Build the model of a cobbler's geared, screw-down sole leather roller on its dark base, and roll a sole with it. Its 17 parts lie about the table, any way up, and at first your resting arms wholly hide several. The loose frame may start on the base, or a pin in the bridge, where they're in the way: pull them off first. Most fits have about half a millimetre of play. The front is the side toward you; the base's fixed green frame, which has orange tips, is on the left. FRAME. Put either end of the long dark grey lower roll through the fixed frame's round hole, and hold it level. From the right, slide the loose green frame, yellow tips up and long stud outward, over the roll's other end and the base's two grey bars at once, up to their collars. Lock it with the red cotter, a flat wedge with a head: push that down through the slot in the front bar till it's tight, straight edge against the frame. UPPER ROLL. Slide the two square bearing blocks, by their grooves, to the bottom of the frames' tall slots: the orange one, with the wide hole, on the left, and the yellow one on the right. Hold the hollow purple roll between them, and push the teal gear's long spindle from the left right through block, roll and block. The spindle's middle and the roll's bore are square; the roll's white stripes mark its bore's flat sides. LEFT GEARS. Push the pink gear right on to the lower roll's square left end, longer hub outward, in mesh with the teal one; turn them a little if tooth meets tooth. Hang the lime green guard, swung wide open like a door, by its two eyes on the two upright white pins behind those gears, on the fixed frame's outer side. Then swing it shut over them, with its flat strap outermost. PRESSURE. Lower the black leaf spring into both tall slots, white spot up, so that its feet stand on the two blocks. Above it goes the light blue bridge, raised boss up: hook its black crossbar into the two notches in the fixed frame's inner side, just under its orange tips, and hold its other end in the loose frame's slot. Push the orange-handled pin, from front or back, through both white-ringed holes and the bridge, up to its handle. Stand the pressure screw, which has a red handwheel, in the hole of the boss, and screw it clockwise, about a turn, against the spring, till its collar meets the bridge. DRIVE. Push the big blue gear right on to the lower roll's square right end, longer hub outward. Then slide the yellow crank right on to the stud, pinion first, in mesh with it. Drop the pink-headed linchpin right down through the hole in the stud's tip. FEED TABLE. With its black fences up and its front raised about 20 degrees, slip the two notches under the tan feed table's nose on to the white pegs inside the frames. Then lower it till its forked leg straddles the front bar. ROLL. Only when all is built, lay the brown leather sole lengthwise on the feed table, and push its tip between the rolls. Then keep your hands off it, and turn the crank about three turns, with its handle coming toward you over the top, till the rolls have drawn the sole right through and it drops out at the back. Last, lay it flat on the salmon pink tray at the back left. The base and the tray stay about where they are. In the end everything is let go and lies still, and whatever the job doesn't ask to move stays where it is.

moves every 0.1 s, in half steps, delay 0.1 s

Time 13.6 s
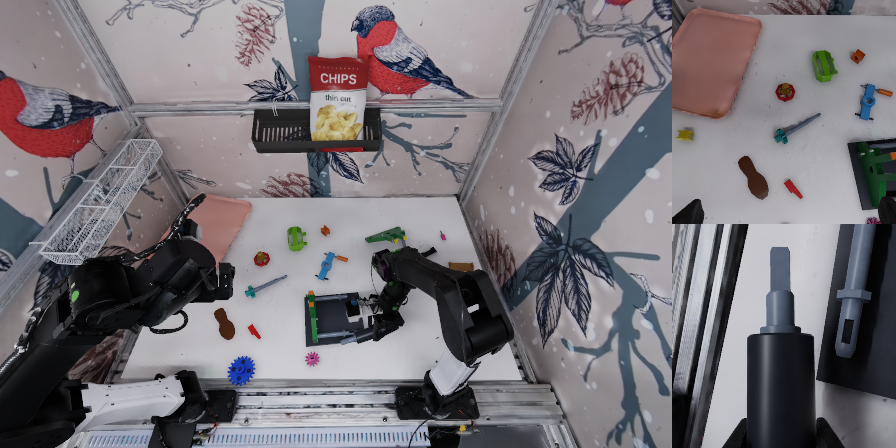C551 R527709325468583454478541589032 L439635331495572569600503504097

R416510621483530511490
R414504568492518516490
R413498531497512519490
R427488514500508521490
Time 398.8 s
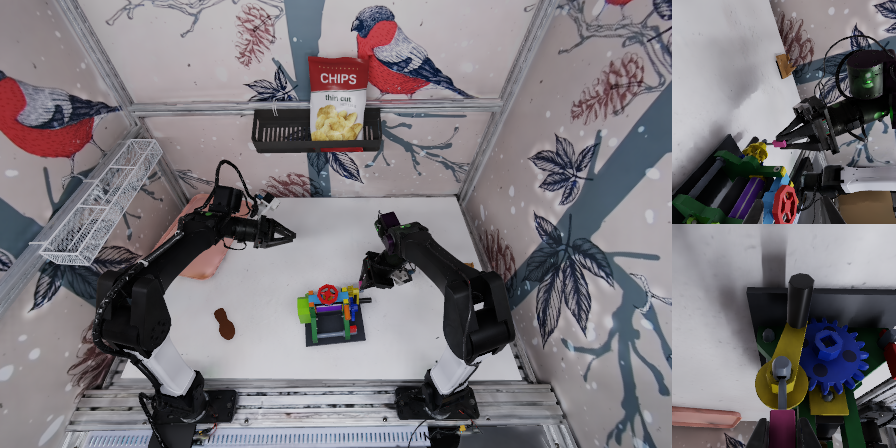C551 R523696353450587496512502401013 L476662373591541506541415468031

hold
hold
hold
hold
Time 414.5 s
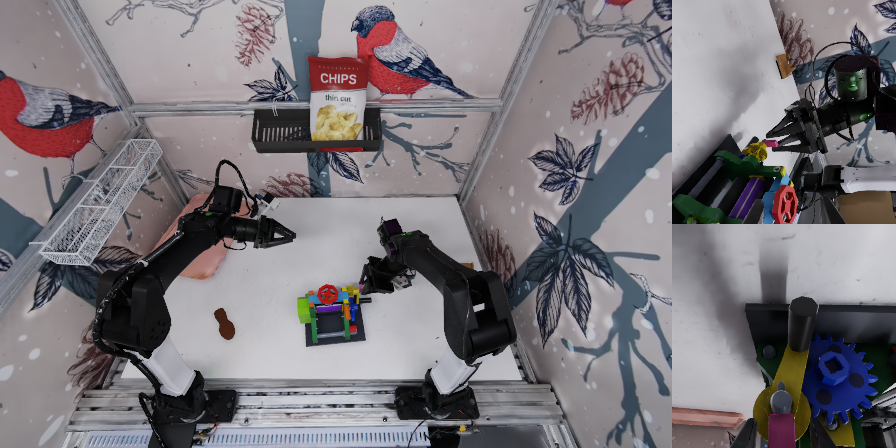C551 R523701353447585498510504401026 L476662373591541506541415468031

R551446520514490496500
R571438537528480494500
R596450553544462485506
R613464560556448475506
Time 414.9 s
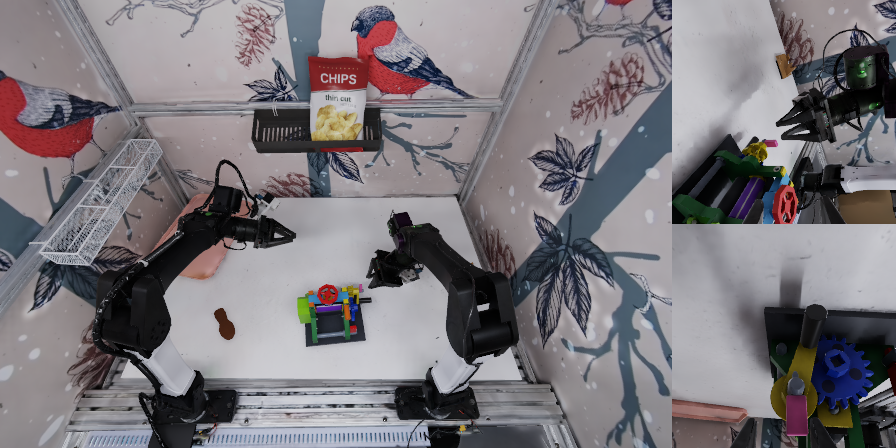C551 R530696357448585501513509401027 L476662373591541506541415468031

R628476561561438466509
R635484562562430460506
R643492555556426455509
R646498552552424448506
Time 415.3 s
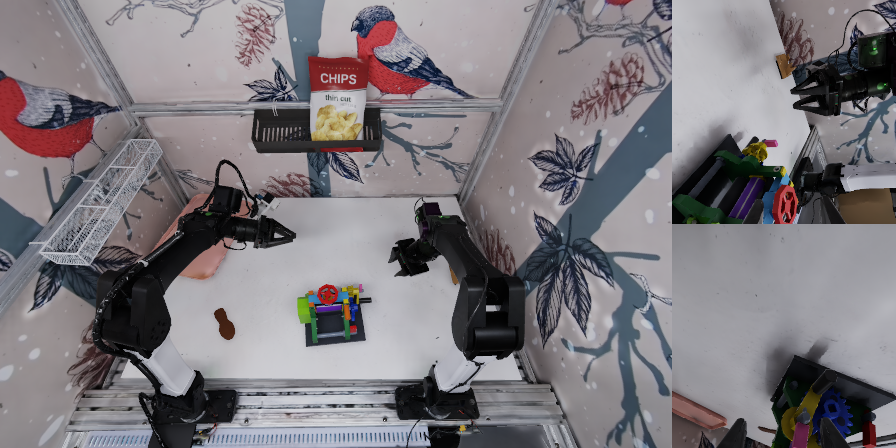C551 R550693367457589514538532413038 L476662373591541506541415468031

R652506542547422446509
R657508538543420444506
R663514530538418441505
R666516529534418439500
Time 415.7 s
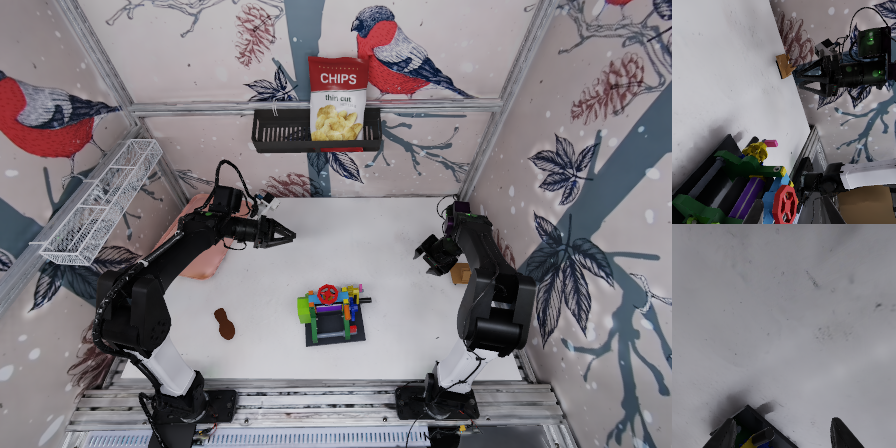C551 R572696372470593520569535437048 L476662373591541506541415468031

R666518520529416436500
R667520514523416435500
R652526508516422440500
R639534503511430445500
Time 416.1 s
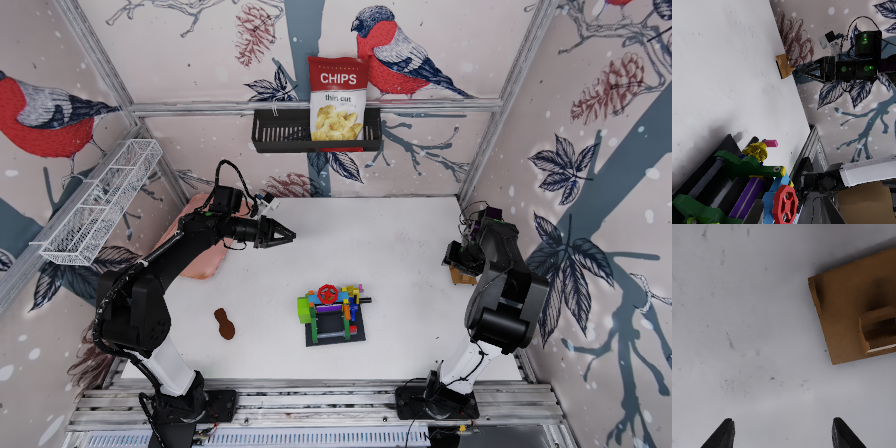C551 R596700373487596523593520469049 L476662373591541506541415468031

R592544510507448461500
R553552515505464473500
R526538516505478482500
R515518515505488487500
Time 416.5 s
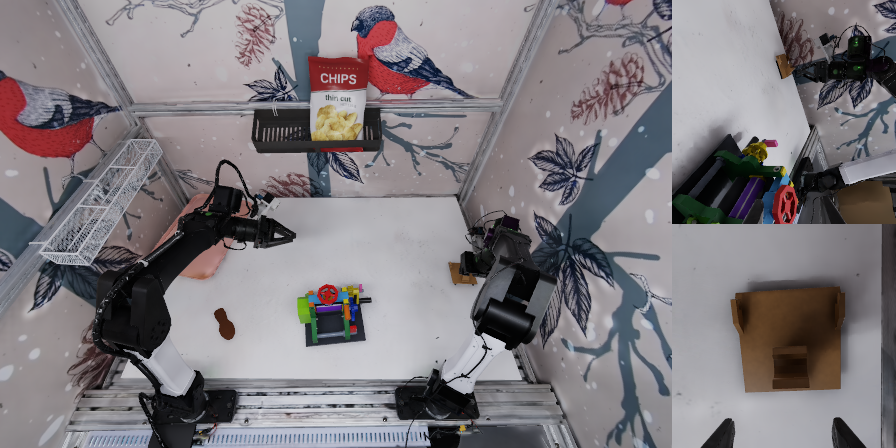C551 R609708372497597523600505492049 L476662373591541506541415468031

R515498515506494489500
R512492515505496491500
R510492512504496493500
R508494511504496493500
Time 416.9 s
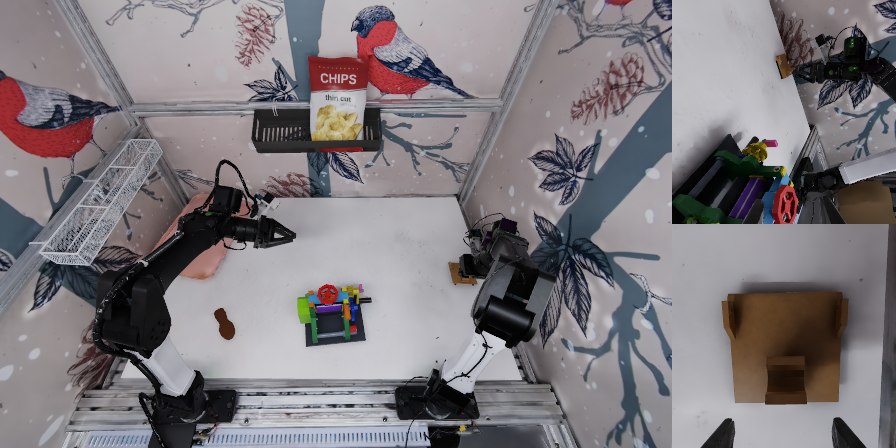C551 R610710373498597524600503495049 L476662373591541506541415468031

R508494511503498495500
R505494507
R504494505
R504494505
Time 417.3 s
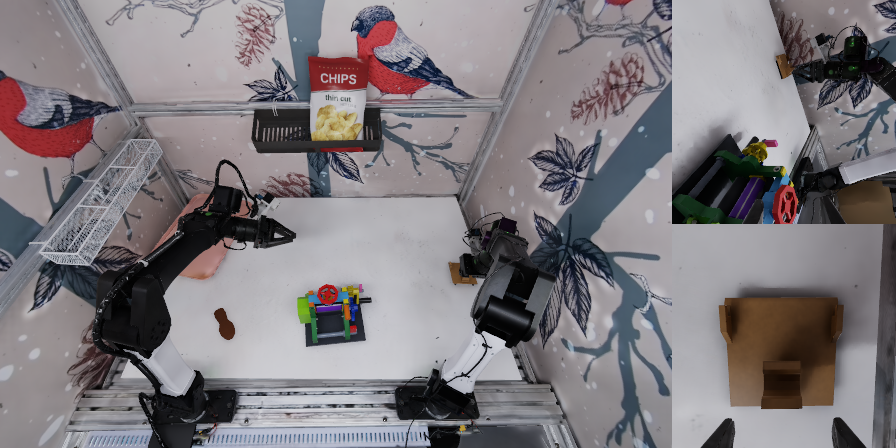C551 R610710373500597524600501496049 L476662373591541506541415468031

R503494504
R503496504
hold
hold
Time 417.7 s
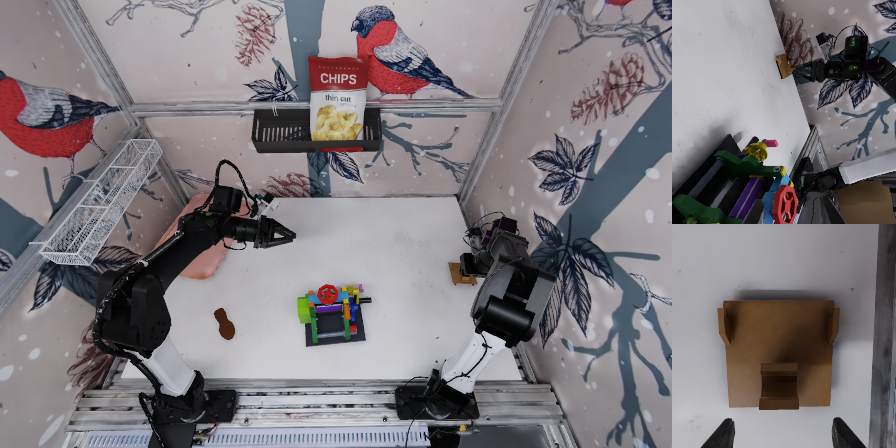C551 R611709374501597525600500496049 L476662373591541506541415468031

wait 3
R499514506
R496524512502500501500
R495530513
R496530512
R494530506
R495532502
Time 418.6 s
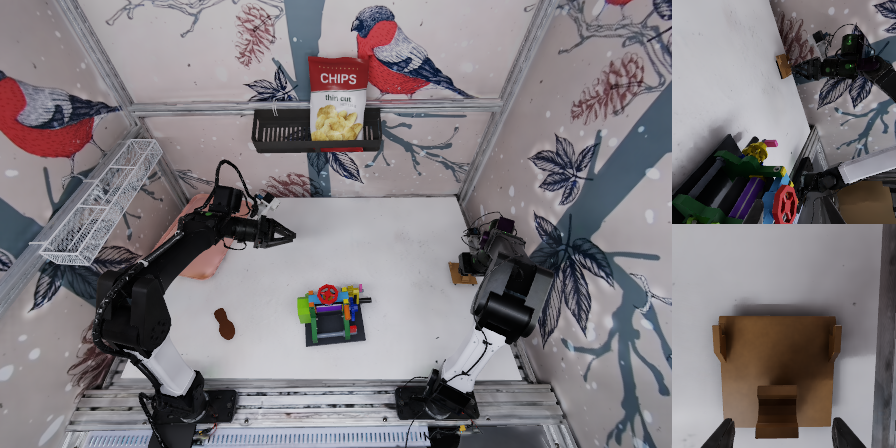C551 R611712377501596526600499497049 L476662373591541506541415468031

R492532498
R489530494
R490532493
R490532493
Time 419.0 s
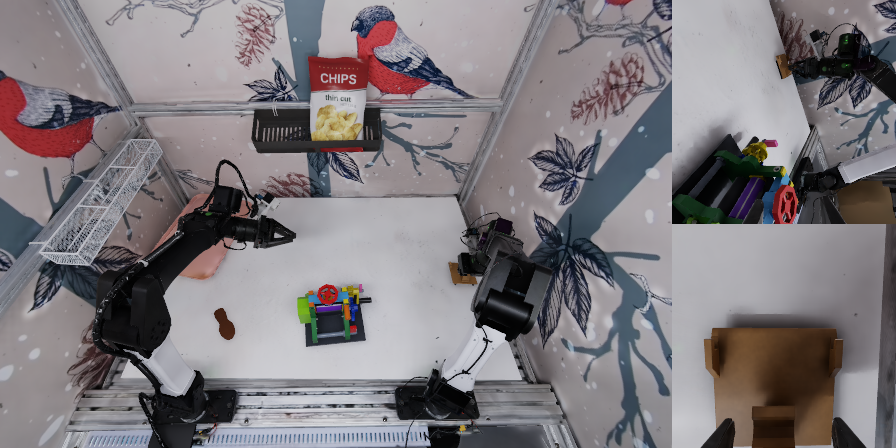C551 R612714378502596527600499497049 L476662373591541506541415468031

R491530491495502504500
R489524490495502504500
R490520488495502504500
R490516488
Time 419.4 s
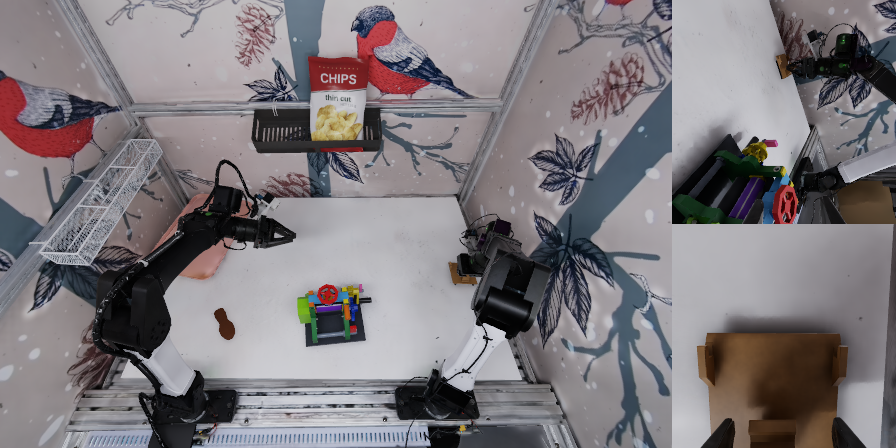C551 R612716379502596527600499497049 L476662373591541506541415468031

R489516490
R490516488
R489516490495502504488
R491512491498502504488
R496506495499500502492
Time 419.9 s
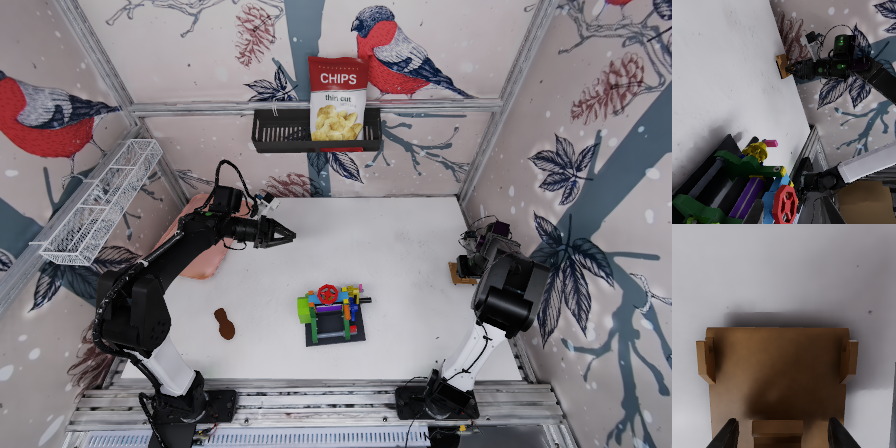C551 R611718378501597526600500497042 L476662373591541506541415468031

hold
R501496503
R501496503
R501496503502500501490
R501496503502500501490
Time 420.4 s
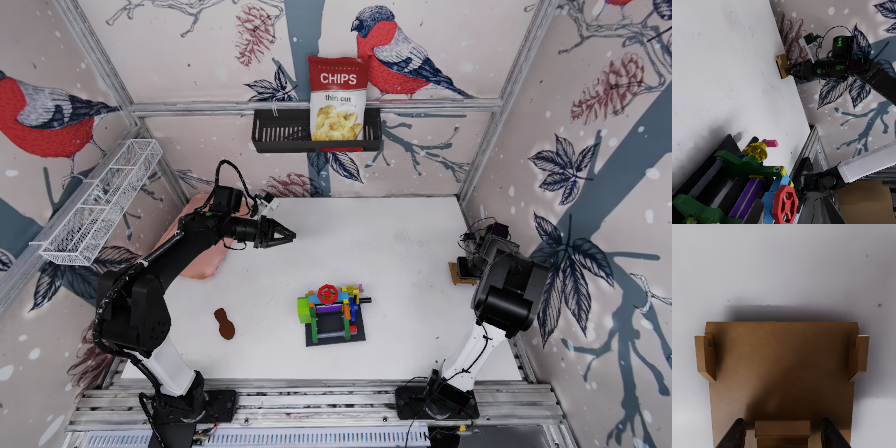C551 R610719377500597525600500497035 L476662373591541506541415468031

R501496503502500501494
R501496503
R501496503
R501496503
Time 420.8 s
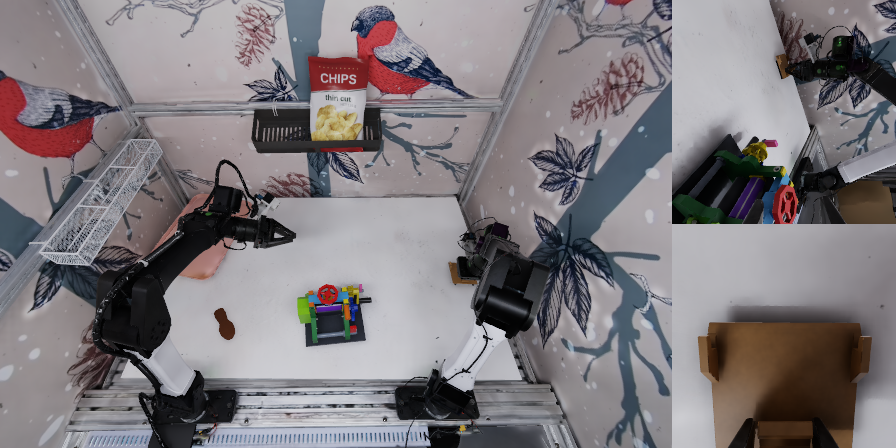C551 R610719377500597525600501497027 L476662373591541506541415468031

R502496501501500498473
R502496501501500498473
R502496501501500498479
R502496501501500498479
